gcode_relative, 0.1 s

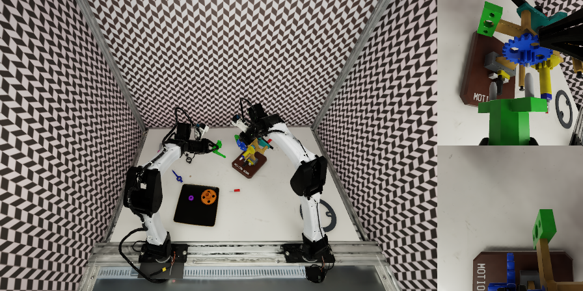R 480 -49 189, 36 40 -84, 75 -67 1, 5. L 425 88 188, 28 -84 -47, -41 -54 73, 26. Camera -120 56 881, 63 1 -78, 0 -100 -2

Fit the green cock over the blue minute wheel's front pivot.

T1 G91 G1 X0.0 Y0.0 Z0.0 A0.0 B0.0 C0.0 S0.0
T2 G91 G1 X7.7 Y-6.8 Z-6.3 A-2.0 B2.0 C-0.9 S0.0
